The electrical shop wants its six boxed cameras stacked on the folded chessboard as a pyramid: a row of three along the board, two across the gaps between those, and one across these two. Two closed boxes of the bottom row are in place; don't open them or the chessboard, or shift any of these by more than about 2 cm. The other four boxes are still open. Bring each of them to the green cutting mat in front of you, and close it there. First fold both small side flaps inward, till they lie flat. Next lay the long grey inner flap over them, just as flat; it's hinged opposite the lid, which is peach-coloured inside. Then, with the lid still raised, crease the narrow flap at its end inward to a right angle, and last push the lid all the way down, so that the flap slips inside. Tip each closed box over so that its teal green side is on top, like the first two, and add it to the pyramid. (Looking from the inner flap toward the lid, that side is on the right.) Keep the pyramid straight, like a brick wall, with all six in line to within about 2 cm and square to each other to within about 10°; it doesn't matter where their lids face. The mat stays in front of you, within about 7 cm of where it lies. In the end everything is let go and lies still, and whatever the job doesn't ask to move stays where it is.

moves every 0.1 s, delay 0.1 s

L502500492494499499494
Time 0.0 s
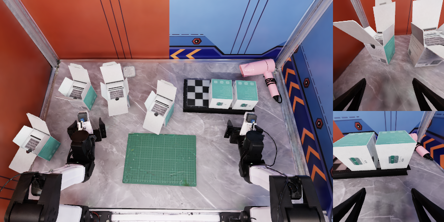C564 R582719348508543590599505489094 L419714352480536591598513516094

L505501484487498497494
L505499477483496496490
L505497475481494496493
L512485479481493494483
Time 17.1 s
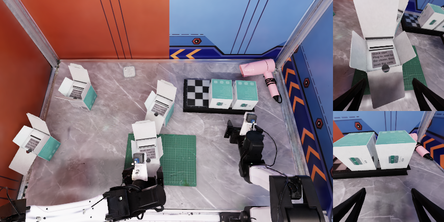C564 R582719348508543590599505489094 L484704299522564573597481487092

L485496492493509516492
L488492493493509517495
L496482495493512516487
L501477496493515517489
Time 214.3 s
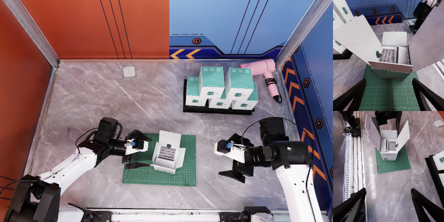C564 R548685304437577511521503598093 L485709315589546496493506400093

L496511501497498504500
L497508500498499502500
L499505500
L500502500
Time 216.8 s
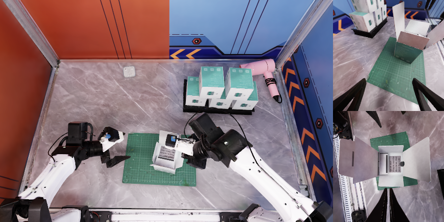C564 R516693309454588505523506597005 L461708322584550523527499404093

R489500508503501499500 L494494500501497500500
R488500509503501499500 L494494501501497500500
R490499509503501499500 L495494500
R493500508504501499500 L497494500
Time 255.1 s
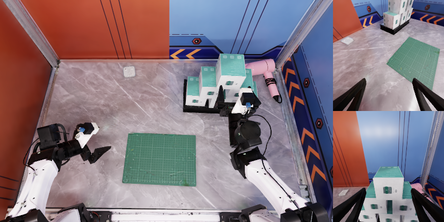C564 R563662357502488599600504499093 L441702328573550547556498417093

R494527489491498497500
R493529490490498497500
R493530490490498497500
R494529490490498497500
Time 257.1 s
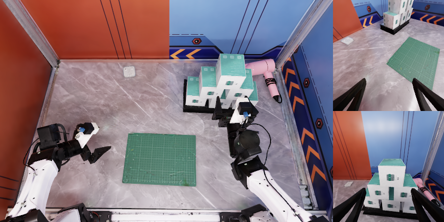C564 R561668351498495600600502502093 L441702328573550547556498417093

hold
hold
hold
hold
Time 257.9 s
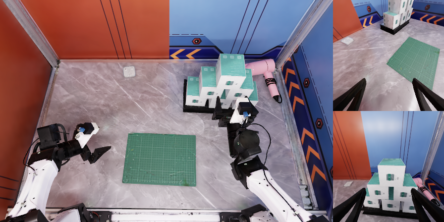C564 R561668351498496600600502502093 L441702328573550547556498417093

done
